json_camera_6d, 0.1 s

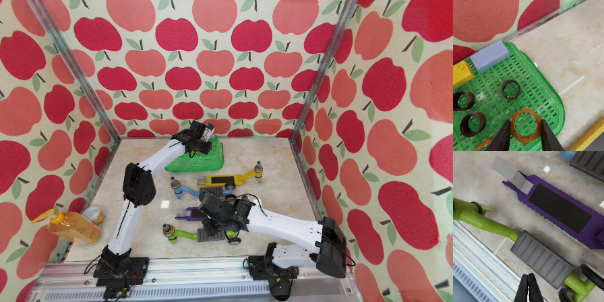R -69 289 732, -44 44 79, 75 -30 59, 0. L -99 -24 999, 33 7 94, 85 40 -33, 30. Camera 879, 2 -66 -75
{"right": {"position": [-0.069, 0.289, 0.732], "rotation": [-0.489, -0.850, 0.198, 0.754, -0.297, 0.586], "gripper": 0.000}, "left": {"position": [-0.099, -0.024, 0.999], "rotation": [0.404, -0.912, -0.073, 0.854, 0.405, -0.327], "gripper": 0.030}}

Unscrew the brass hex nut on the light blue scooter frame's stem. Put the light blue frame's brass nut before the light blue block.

{"right": {"position": [-0.069, 0.289, 0.732], "rotation": [-0.489, -0.850, 0.198, 0.754, -0.297, 0.586], "gripper": 0.000}, "left": {"position": [-0.094, -0.008, 1.018], "rotation": [0.402, -0.914, -0.054, 0.858, 0.396, -0.326], "gripper": 0.018}}
